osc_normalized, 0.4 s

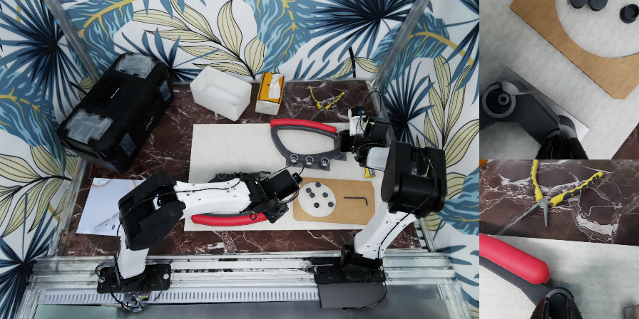R 445 -380 58, 79 7 -61, 8 -100 -1, 17. L 192 -111 51, 23 -33 -91, -82 -57 0, 17. Camera -114 6 887, 49 -1 -87, -4 -100 -1

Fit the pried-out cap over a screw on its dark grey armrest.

[-0.004, 0.000, -0.026, 0.000, 0.000, 0.000, 0.75, 0.000, 0.000, 0.000, 0.000, 0.000, 0.000, 0.80]
